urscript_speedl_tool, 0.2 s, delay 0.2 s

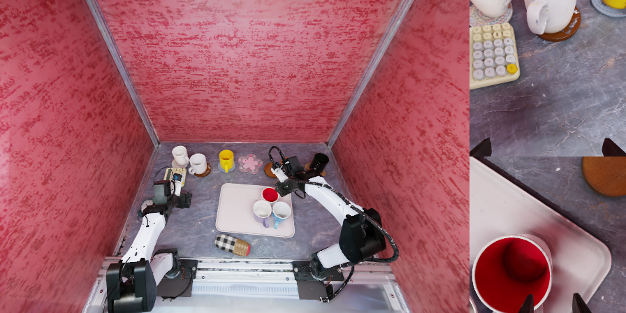R 216 800 470, -20 91 35, 88 0 48, 32. L -259 812 446, 12 71 69, 98 1 -19, 91. Camera 928, 0 76 64, 100 0 0

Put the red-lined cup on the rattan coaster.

speedl(in_tool([0.000, 0.000, 0.000, 0.00, 0.00, 0.00]), a=5) # right
rq_move(171) # right
speedl(in_tool([0.001, 0.000, 0.001, 0.00, 0.00, 0.00]), a=5) # left
rq_move(9) # left
